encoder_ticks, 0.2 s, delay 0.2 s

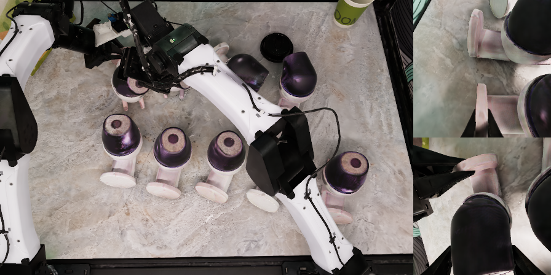R joints 40 143 137 -56 -14 52, 422 113 110, 21 48 -85, -7 -86 -50, 69. L joints -3 141 120 -52 42 70, 525 161 63, 18 -68 -71, -98 -19 -7, 12. Camera -1 -21 828, 37 -3 -93, -1 -100 2
2509,3674,3612,1411,1894,2634,69,2014,3649,3412,1459,2525,2850,12

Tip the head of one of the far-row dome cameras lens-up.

2510,3659,3594,1455,1907,2643,84,2012,3653,3420,1455,2527,2850,0
